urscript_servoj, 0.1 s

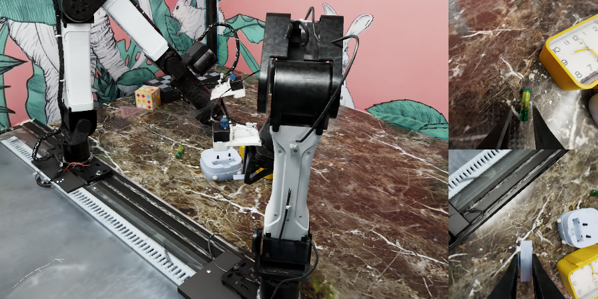R joints 34 84 55 -61 -26 -105, 152 -109 88, -25 36 -90, 67 74 11, 20. L joints -15 97 45 -1 20 25, 352 138 37, 43 -50 -75, -76 -66 1, 30. Camera -406 -567 579, 62 59 -51, 69 -73 0
servoj([0.6017, 1.4581, 0.9545, -1.0675, -0.4491, -1.8387]) # right
rq_move(202) # right
servoj([-0.2598, 1.6940, 0.7771, -0.0232, 0.3558, 0.4432]) # left
rq_move(173) # left

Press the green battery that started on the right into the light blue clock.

rq_move(207) # right
servoj([-0.2576, 1.6951, 0.7769, -0.0265, 0.3578, 0.4470]) # left
rq_move(170) # left
